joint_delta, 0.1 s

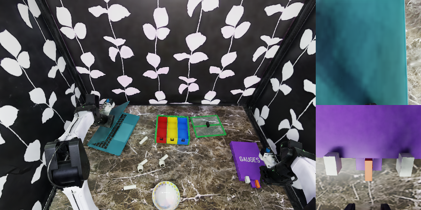R joints -28 75 52 -64 -2 -26, 190 -401 99, 6 0 -100, -7 -100 -1, 26. L joints 9 112 94 -44 15 21, 482 336 139, 48 -19 -86, -28 -96 6, 0. Camera -60 57 836, 70 2 -72, 2 -100 -1

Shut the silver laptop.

R500500500500500500499 L461513444518508463500
